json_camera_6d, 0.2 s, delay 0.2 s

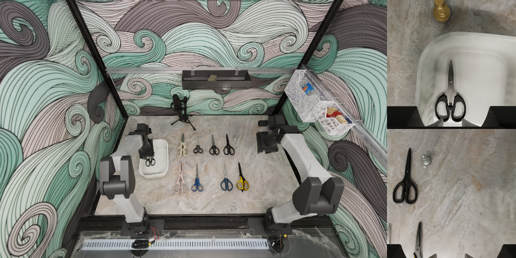R 370 127 839, -1 29 96, 100 -2 1, 41. L -263 176 930, -6 40 92, 98 -17 14, 28. Camera 878, 0 -65 -76
{"right": {"position": [0.370, 0.127, 0.839], "rotation": [-0.018, -0.957, 0.289, 1.000, -0.016, 0.012], "gripper": 0.041}, "left": {"position": [-0.263, 0.176, 0.930], "rotation": [-0.209, -0.902, 0.378, 0.976, -0.168, 0.138], "gripper": 0.028}}

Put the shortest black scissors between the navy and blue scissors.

{"right": {"position": [0.370, 0.127, 0.839], "rotation": [-0.018, -0.958, 0.287, 1.000, -0.016, 0.012], "gripper": 0.040}, "left": {"position": [-0.266, 0.198, 0.947], "rotation": [-0.185, -0.892, 0.413, 0.981, -0.144, 0.129], "gripper": 0.027}}
